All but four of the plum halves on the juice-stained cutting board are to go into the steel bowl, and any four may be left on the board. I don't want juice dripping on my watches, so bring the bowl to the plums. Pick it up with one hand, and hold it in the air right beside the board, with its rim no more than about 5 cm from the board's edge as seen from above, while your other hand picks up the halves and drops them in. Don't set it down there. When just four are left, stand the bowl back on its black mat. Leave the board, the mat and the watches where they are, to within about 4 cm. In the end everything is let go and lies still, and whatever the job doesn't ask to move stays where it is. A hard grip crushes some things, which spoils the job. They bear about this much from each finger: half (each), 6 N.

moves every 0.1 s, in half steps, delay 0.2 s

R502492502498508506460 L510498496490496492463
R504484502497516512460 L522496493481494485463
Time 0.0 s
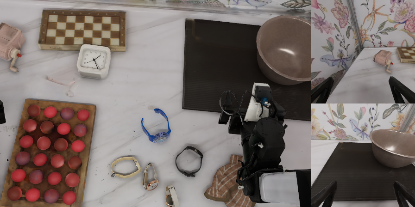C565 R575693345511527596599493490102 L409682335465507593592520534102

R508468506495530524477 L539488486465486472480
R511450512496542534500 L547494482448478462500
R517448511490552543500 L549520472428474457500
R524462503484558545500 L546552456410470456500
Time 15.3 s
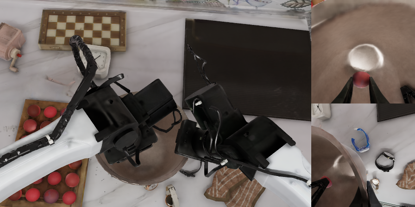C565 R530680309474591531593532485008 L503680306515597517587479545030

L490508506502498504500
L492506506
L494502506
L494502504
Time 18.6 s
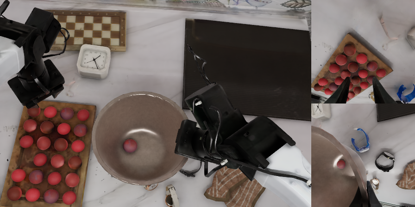C565 R530680309474591531593532485008 L450696338500600501579499562043

L506520496
L508512500
L508510498
L506510496
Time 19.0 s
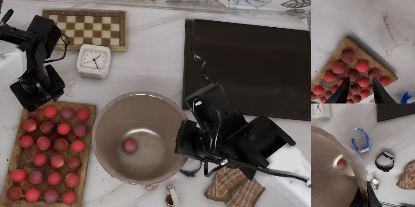C565 R530680309474591531593532485008 L450701338500600500578500562043

L506510496
L506508496
L506506496
L506504498
L504500498
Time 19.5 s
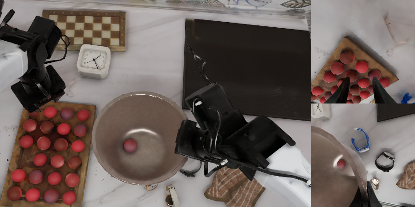C565 R530680309474591531593532485008 L450702338500600499579500562043

hold
hold
hold
L504522508504502498500
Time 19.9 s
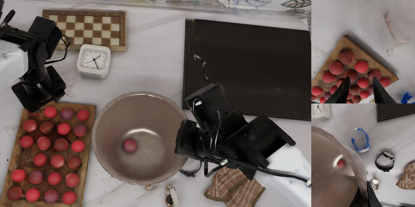C565 R530680309474591531593532485008 L450702338501600498579500561043

L507546516510500498500
L504556510506500498500
L502554502502500500500
L502532502500500500500
L502516498
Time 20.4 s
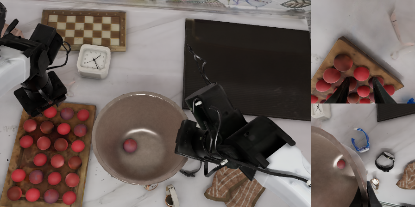C565 R530680309474591531593532485008 L450708338501600499579500561043

L500506500500500500483
L500502500500500500483
L500500500500500500490
hold
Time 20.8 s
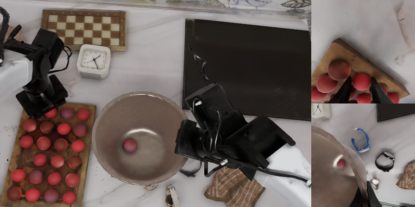C565 R530680309474591531593532485008 L450711337502600499579500561036

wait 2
L497478488494500502500
L495456476488500505500
L499414472490500504500
L505378476
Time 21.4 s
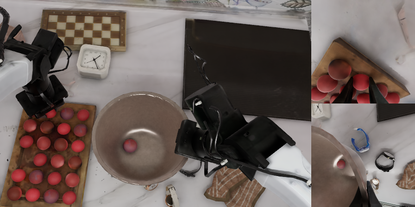C565 R530680309474591531593532485008 L450711337501600497579501561028

L527346471504506498500
L548320462512510495500
L570312453518512493500
L580318446518510493500
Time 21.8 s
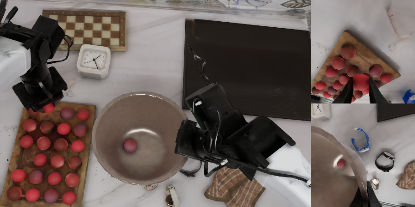C565 R530680309474591531593532485008 L453697336501600495580502559028

L601352443520506491500
L617382440520504491500
L637422438522504489500
L648446443527502487500
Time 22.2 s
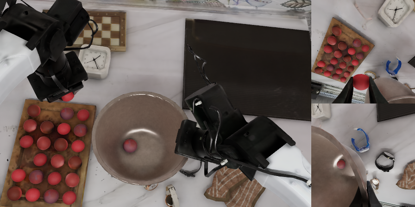C565 R530680309474591531593532485008 L470673331506600507586491550028

L648480449527502487500
L650498461531502485500
L614534487525500483500
L576570506519496485500
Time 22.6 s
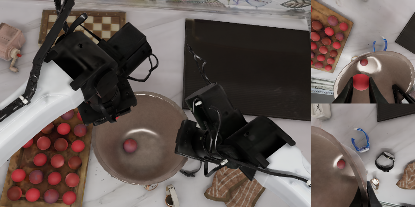C565 R530680309474591531593532485008 L495667317512598514590483539028

L523578511508492498500
L494556510506492502500
L497516512508494500500
L499500512508494498500
